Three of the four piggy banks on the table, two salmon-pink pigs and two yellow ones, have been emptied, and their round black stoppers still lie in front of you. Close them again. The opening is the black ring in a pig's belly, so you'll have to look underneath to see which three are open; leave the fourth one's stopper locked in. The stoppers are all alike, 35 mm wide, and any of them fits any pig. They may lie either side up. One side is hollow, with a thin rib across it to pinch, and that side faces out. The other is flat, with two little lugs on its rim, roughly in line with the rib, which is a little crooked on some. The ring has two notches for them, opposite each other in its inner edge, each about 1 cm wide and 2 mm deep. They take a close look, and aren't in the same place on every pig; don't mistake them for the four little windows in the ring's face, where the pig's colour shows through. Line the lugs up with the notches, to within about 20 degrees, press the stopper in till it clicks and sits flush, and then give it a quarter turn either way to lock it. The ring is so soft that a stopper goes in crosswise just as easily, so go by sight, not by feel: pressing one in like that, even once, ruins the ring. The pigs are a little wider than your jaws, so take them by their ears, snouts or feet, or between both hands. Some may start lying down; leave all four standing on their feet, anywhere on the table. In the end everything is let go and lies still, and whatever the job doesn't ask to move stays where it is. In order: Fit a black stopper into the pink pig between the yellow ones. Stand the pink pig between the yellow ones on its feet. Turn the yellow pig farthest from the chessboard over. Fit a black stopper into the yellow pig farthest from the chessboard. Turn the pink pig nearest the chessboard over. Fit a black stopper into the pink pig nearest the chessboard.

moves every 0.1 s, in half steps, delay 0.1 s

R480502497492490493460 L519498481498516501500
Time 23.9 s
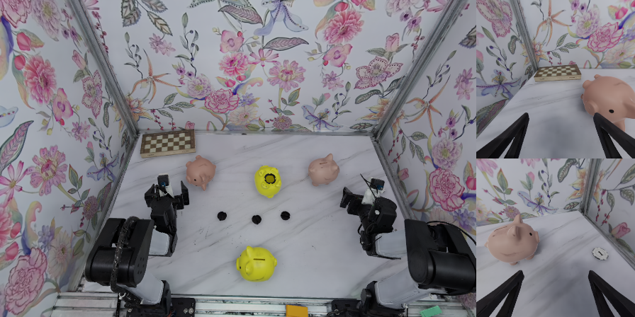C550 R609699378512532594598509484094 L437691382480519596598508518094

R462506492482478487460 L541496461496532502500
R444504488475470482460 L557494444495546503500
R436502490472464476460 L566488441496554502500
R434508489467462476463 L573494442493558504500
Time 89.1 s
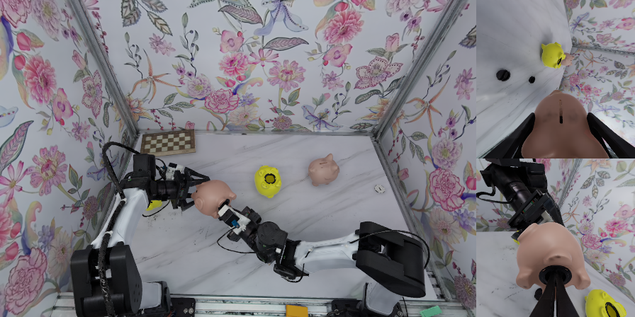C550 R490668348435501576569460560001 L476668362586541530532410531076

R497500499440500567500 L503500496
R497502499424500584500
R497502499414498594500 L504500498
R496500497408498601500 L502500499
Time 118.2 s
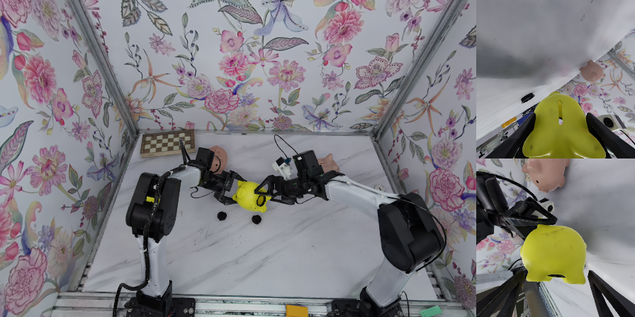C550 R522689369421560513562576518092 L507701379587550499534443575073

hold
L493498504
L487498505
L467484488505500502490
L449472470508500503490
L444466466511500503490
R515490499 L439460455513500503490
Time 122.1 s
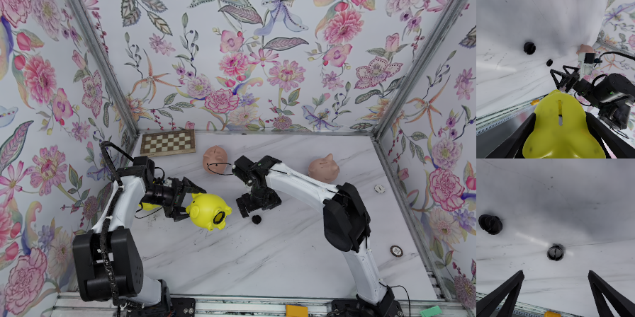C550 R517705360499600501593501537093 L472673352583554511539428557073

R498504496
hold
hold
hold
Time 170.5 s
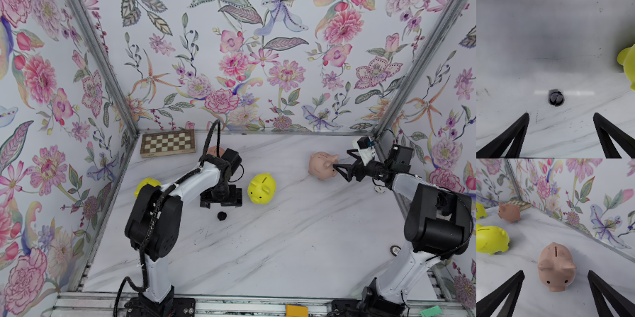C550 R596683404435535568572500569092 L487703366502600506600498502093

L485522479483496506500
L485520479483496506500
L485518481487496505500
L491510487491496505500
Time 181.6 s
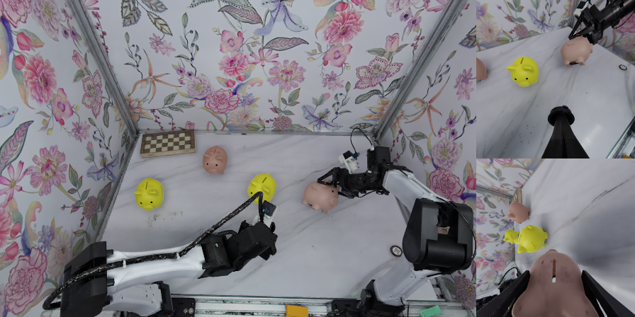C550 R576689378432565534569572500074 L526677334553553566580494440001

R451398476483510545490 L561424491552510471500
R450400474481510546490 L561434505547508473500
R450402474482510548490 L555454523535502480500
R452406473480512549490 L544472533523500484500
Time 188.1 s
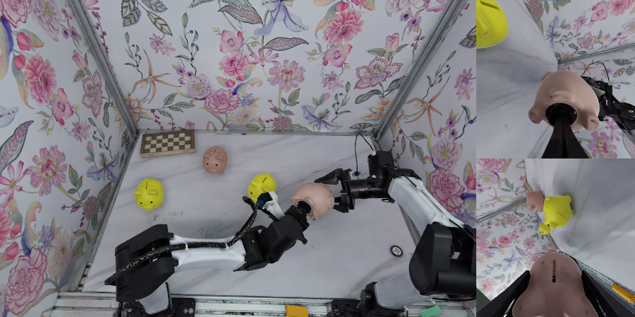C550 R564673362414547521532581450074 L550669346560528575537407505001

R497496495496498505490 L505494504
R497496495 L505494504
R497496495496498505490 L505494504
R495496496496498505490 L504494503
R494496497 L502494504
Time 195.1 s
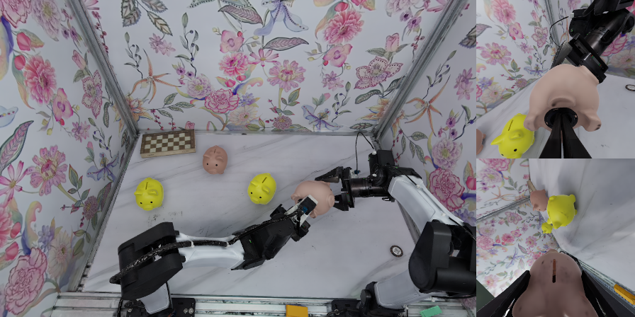C550 R564672363412544521529582452074 L551668348565519574570524432007

R496504493 L493508495
R496504493 L493508495
R497504495 L493508495
R497504495 L493508495
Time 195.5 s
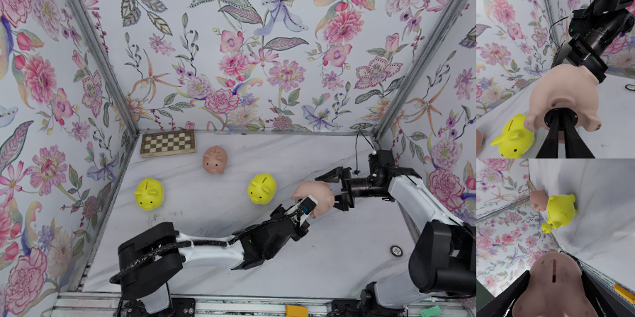C550 R564672362412544521529582451074 L551668348565519574569524432008

R497504495 L494508497
R498504496 L494508497
R500504496 L496506497
R501504497 L497506499
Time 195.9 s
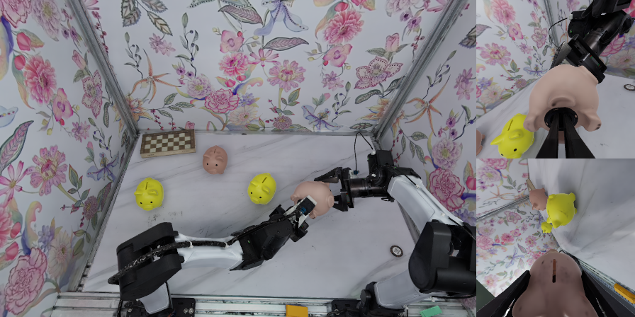C550 R564672362412544520530582451074 L550668348566519573569524432008

L498506501
L498504501
L496504502
L496504502
L498504501
L498502501
L496502502
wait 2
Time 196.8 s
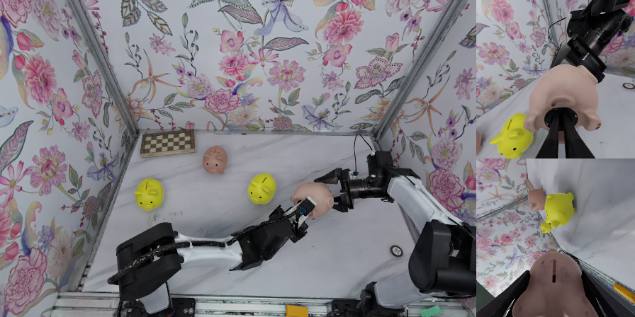C550 R564673362412544520530581450074 L550669347566519572568524431008

hold
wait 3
R506500508 L493500495
R512502514 L487498489
R517504520510500493490 L469492466
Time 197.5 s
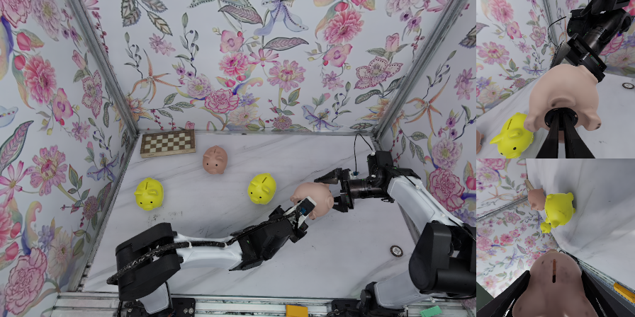C550 R564672361413545519530581450074 L550669347566520572568524431008

R522506529519500485490 L452488446
R523506535523502484490 L455490456
R528508546536502474490 L475492473
R532512553547504464490 L498498483
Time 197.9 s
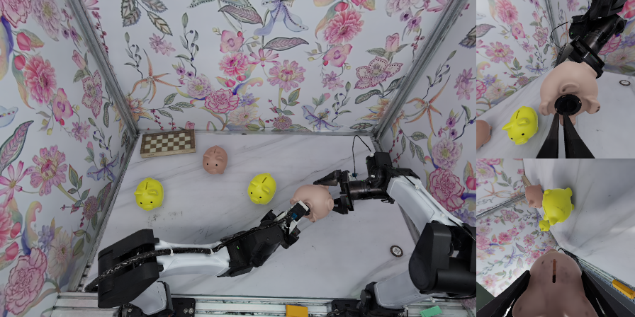C550 R563673360412545517532581450074 L543667343565519573569524432008

R538514557556506455490 L502506483
R541518562560506451490 L504506482
R545522565561508448490 L503504485
R547524568560510446490 L503502492
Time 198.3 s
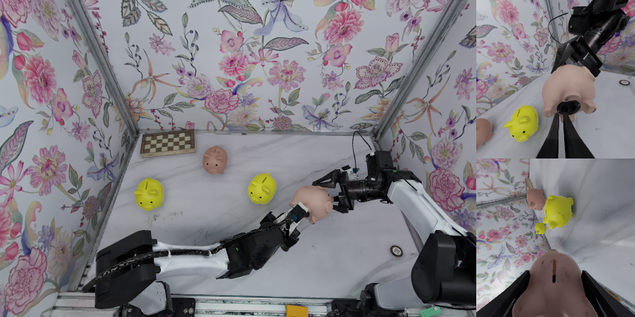C550 R563673360418552523543583465074 L543667341565520573569524432008

R548522572562510446490
R550514575565510446490
R550510580566512445490
R553508581567512447490
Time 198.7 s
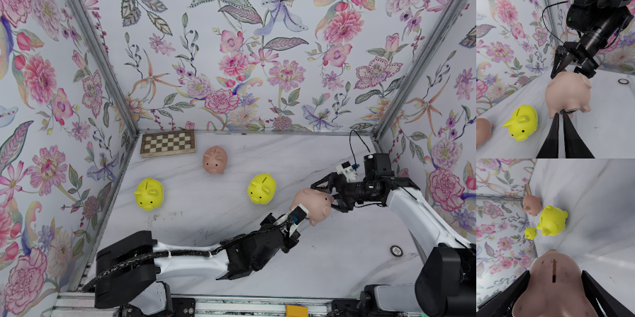C550 R564676362427560533558579482074 L543667341565520573569525432008

R554504582569512446490
R556498586570514448490
R554492587572514447490
R554486587572514447490
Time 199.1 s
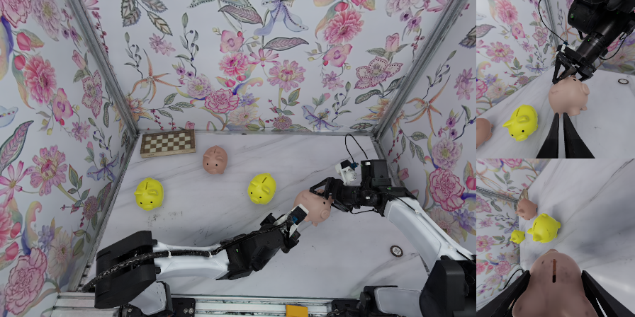C550 R566680364438565544572570499074 L543667341565520573569525432008

R555480589573514449490
R556476591573516449490
R558472590575516450490
R556468591575516450490
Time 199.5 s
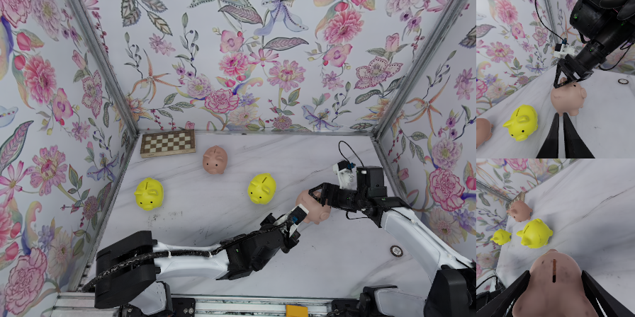C550 R567684366448564556583554514074 L543667341565520573569525432008

R558460591578518451490
R557454592578518451490
R558448590579518452490
R557442588582518453490
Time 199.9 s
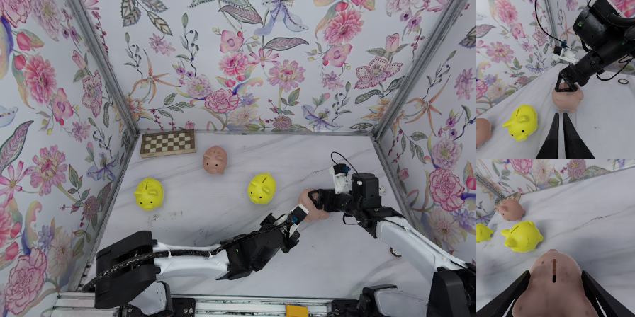C550 R569688370457560568590534526074 L543667341565520573569524432008

R557450583577520458490
R555460580574520460490
R550470575561522471490
R548476567551522481490
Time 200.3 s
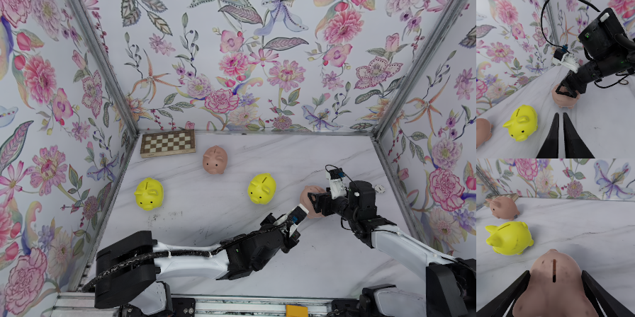C550 R570692373464551578593513534074 L543667341565520573569524432008

R546470562544522489490
R545474556537522490490
R546480550531522491490
R546480546527524491490
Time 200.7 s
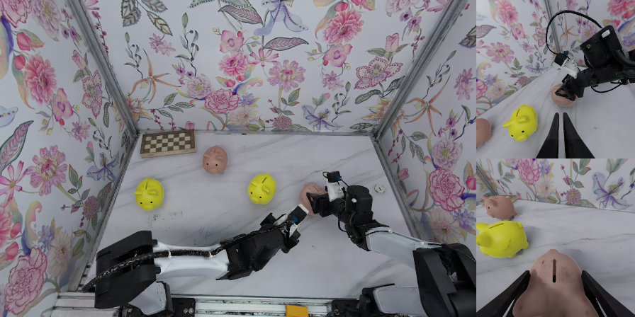C550 R570694376465544583593506536074 L543667341565520573569524432008

R548484541523524493490
R546490537520524492490
R546496537519524493490
R547500534516524492490
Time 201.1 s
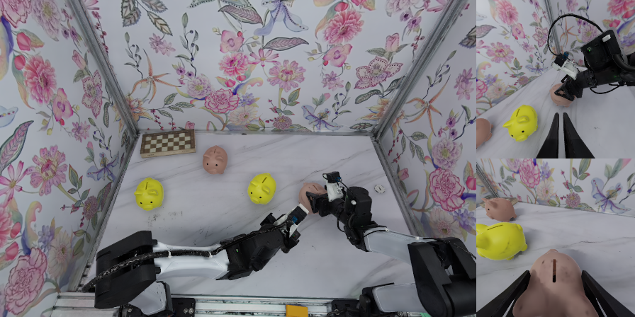C550 R570694377465541584593505536074 L543667341565520573569524432008

R548506532514524493490
R547506530512524492490
R549504529512524492490
R548504527509524491490
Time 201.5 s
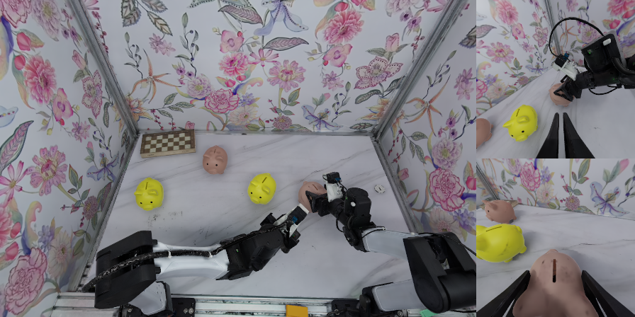C550 R570694378465538585593505536074 L543667341565520573569524432008

R547504525509524491490
R547504525507524492490
R548504527507524492490
R546504524507522492490
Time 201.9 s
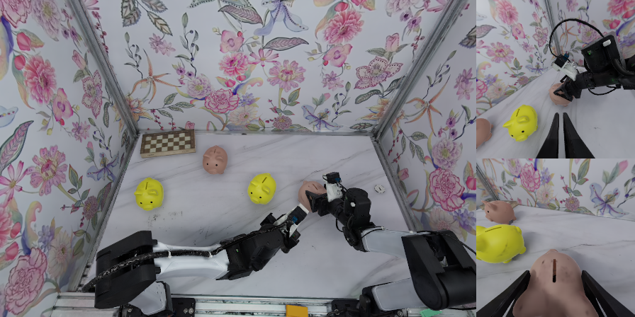C550 R570694378465537586593504536074 L543667341565520573569524432008

R543502518504522491490
R539502514503520492490
R535502511501518493490
R530502509501514493490
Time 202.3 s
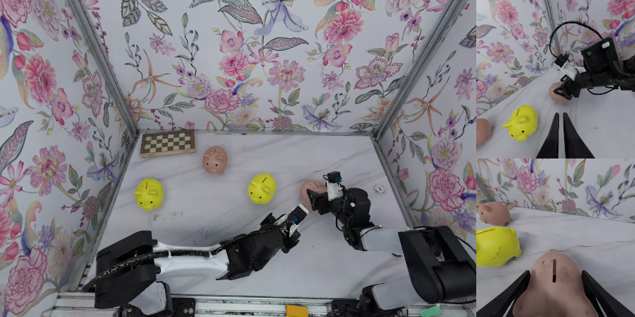C550 R572694380468535588594503533074 L543667341565520573569524432008

R522502507502510495490
R513502503500506496490
R507502501
R504504500
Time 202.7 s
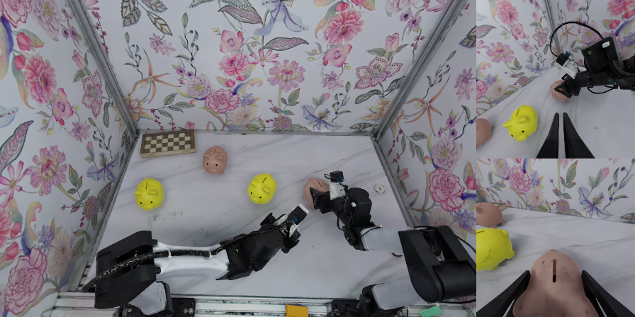C550 R575694381473535590596501528074 L543667341565520573569524432008

hold
hold
hold
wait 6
R499502498499500498520
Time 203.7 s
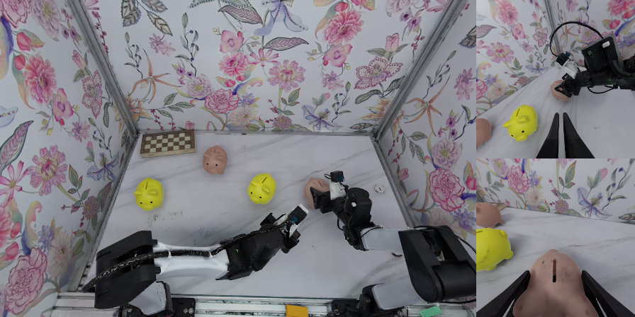C550 R575694381474535590596501528074 L543667341565520573569524432008

R499502498499500498520
R499502498499500498518
R485486501505494506500
R483480502506494508500
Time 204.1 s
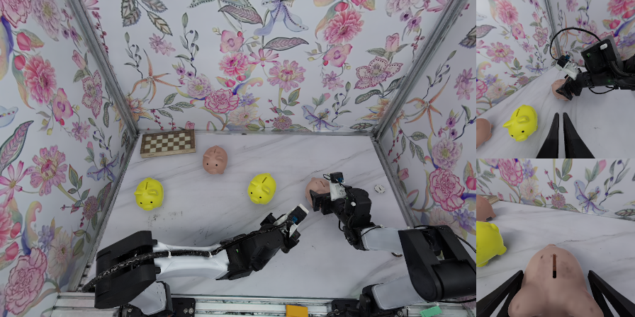C550 R577697380478539589597497525093 L543667341565520573569524432008

R483480502506494508500
R483480502506494508500
R483482502506494508500
R486482503506494508500
R488482504506496508500
R490482503507496505500
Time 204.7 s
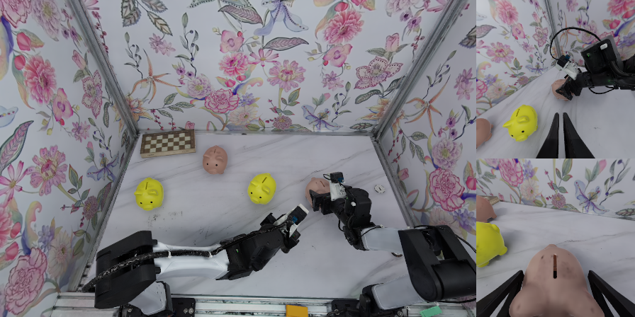C550 R577697380477539589597498525093 L543667341565520573569524432008

R495486503506498503500
R496490502
R498494501
hold
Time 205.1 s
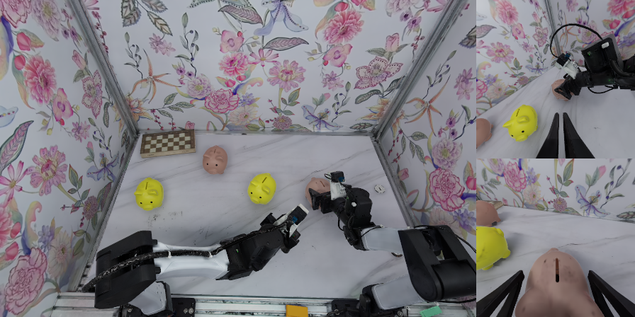C550 R576695381476536590597500526093 L543667341565520573569524432008

hold
hold
hold
R507476483 L500500500500500500540
R512452467 L500500500500500500540
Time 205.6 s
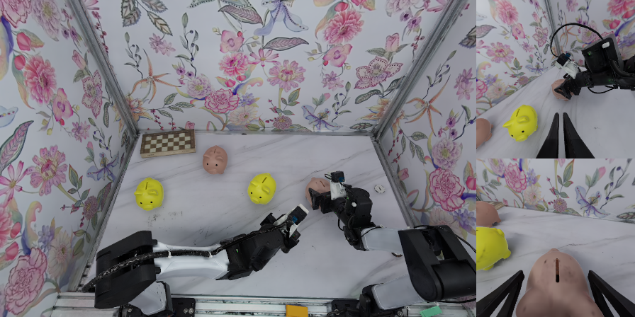C550 R576695381476536590596500526093 L543667341565520573569524432017

R511456469 L500500500500500500540
R513464464495500498500 L500500500500500500540
R516490462485500497500 L500500500500500500538
R518492461485500497500 L500500500500500500519
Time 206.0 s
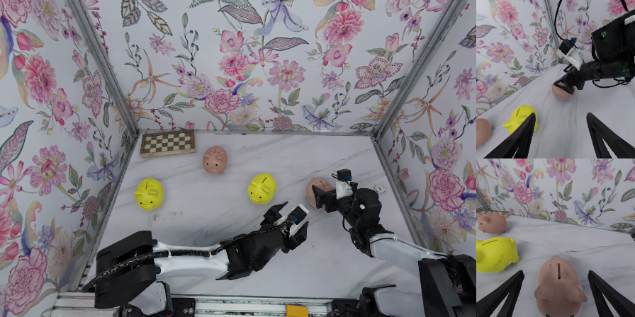C550 R577684376474530592596499527093 L543667341565520573569524432082

R517490464487500497500 L500500500500500500505
R515500468487500496500
R514504470487500496500
R511502474489500497500
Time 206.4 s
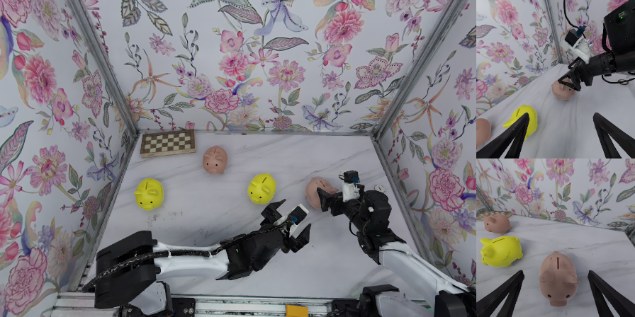C550 R579679370474532591596501527093 L543667341565520573569524432093

R511502478491500496500
R511502483491500496500
R512500485493500495500
R511498486493500495500
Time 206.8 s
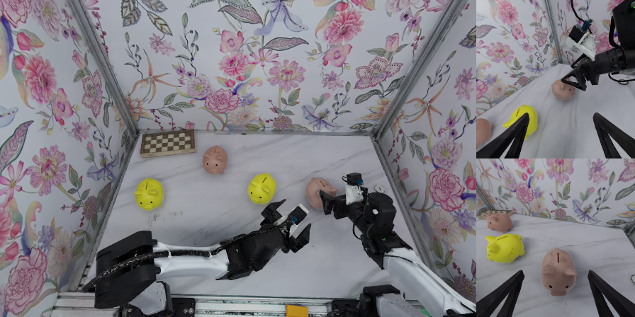C550 R579678368474533591596501527093 L543667341565520573569524432093

R509494486495500496500
R509494491
R507494496
R506498499
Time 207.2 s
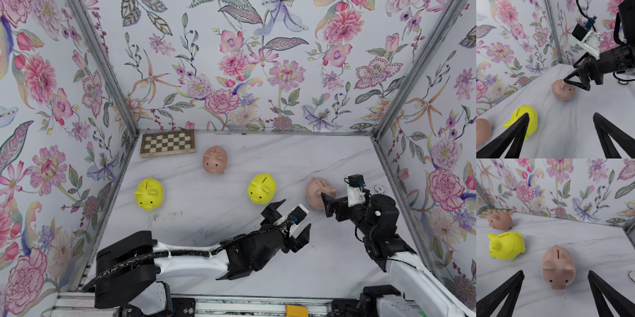C550 R580678366474535590596501527093 L543667341565520573569524432093

R505496502
R505494502
R505494502
R506492503
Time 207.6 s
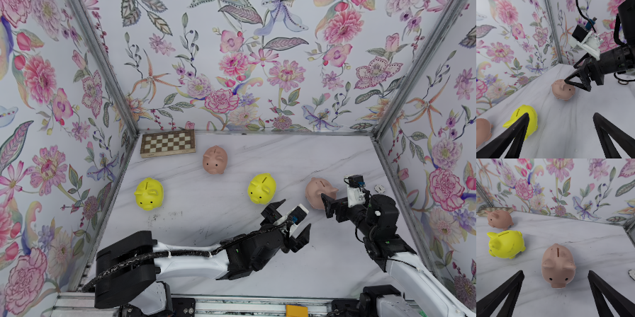C550 R580679365474536590596501527093 L543667341565520573569524432093

R505490504
R502492504
R500496500
hold
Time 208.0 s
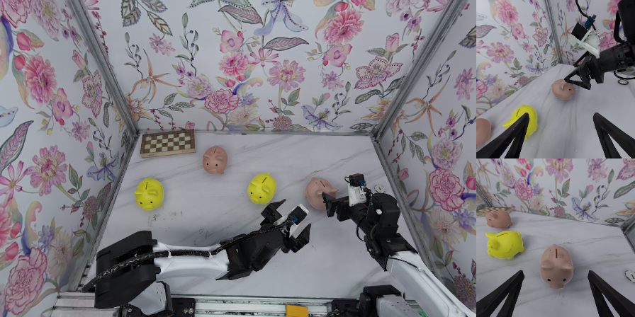C550 R581678366475536590596500527093 L543667341565520573569524432093

hold
hold
hold
hold
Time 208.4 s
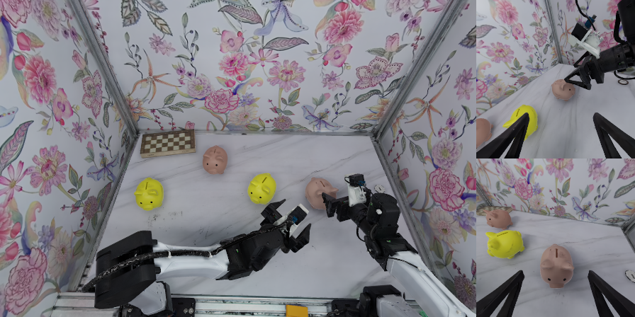C550 R581678365475536590596500527093 L543667341565520573569524432093

hold
hold
hold
hold
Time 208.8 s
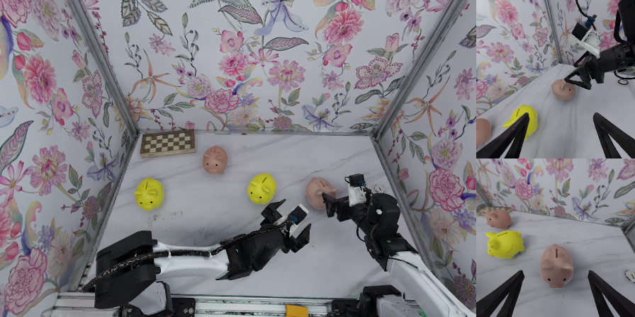C550 R581678365475536590596500527093 L543667341565520573569524432093

hold
hold
hold
hold
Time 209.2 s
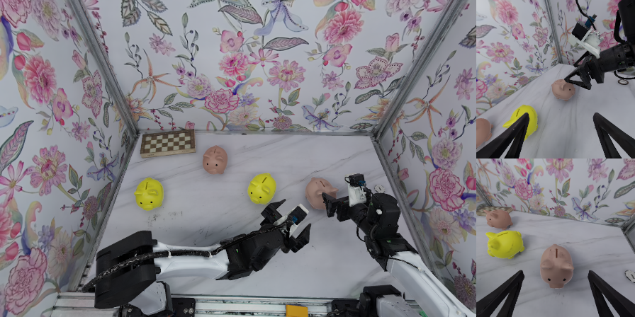C550 R581678365475536590596500527093 L543667341565520573569524432093

hold
hold
hold
hold
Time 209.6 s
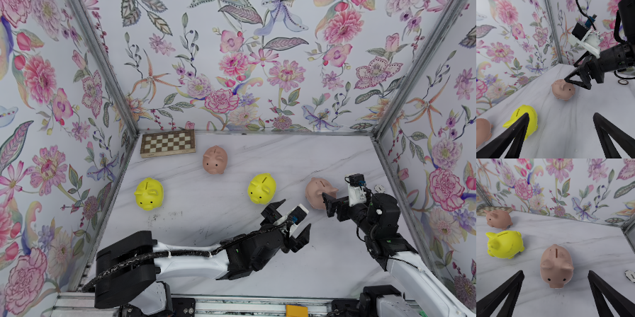C550 R581678365475536590596500527093 L543667341565520573569524432093

done
